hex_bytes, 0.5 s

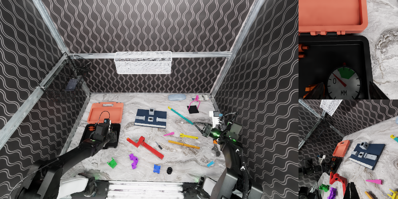R 252 649 375, -75 16 64, 53 72 44, 0. L -285 805 396, 1 76 65, 100 -1 -1, 68. Camera 870, -2 75 66, 100 3 0

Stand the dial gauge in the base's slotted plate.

800800800800800800FFF7DF800896800800800457
